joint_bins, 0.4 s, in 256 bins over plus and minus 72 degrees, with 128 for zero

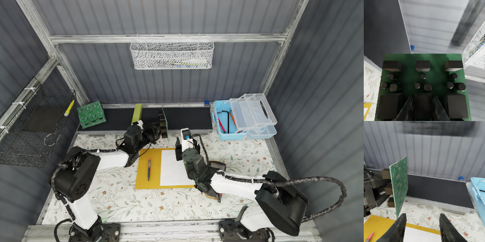R joints 49 80 35 34 38 6, 330 -67 214, 96 20 -18, 21 -98 0, 42. L joints -28 105 50 46 8 -96, 444 43 174, 80 -58 -17, 21 0 98, 22. Camera -118 -56 891, 63 -1 -78, -3 -100 -1

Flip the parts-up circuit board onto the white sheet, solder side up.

128 128 128 128 128 128 119 129 128 128 129 129 128 0
